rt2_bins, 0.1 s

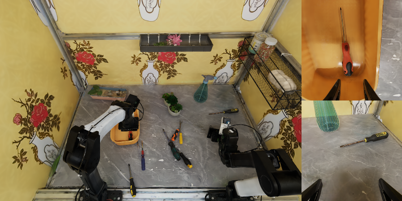R 339 -322 63, 88 -17 -43, -19 -98 1, 92. L 322 178 93, 14 -2 -99, 2 -100 2, 37. Camera -124 54 882, 64 1 -77, 0 -100 -2

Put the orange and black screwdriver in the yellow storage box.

0 128 128 128 128 128 128 0 127 117 129 127 126 121 153
